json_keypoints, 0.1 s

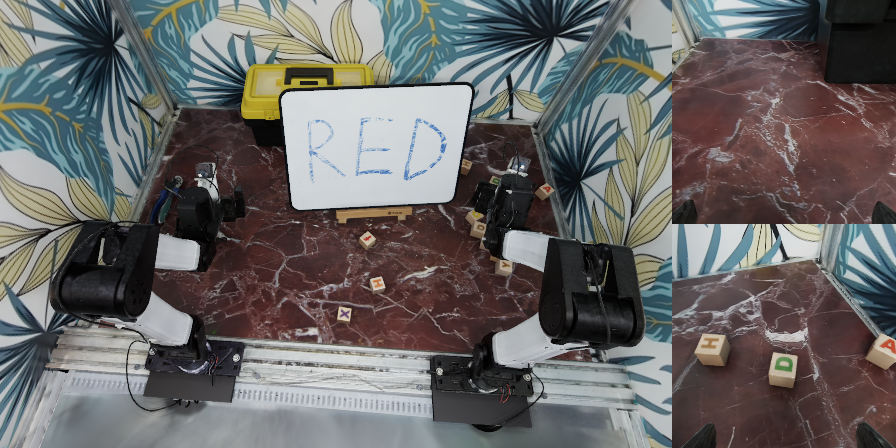R 413 -373 105, 83 -31 -47, -32 -95 5, 77. L 381 318 85, 91 10 -39, 10 -99 -2, 93. Camera -116 2 841, 49 2 -87, 6 -100 1
{"right": {"points": [313.8, -336.0, 161.3, 428.9, -327.0, 103.0, 397.7, -418.5, 107.6]}, "left": {"points": [271.4, 305.7, 132.0, 386.7, 261.3, 83.7, 375.6, 374.1, 86.5]}}

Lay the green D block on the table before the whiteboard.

{"right": {"points": [342.6, -351.3, 163.3, 444.9, -341.4, 87.8, 419.0, -423.8, 91.3]}}
